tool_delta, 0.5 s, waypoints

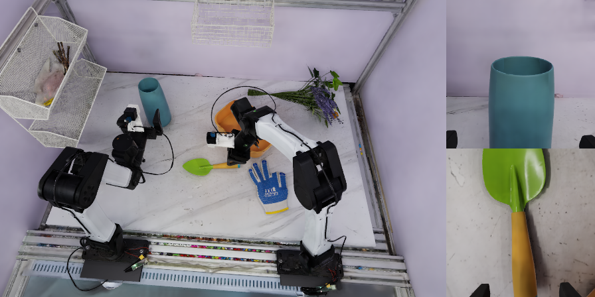R 32 833 438, -38 93 -3, 5 5 100, 50. L -263 740 559, 7 -6 100, 100 1 -7, 88. Camera 915, 1 87 49, 100 -1 0

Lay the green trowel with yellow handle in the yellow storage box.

R512495514502503481501 L500500500
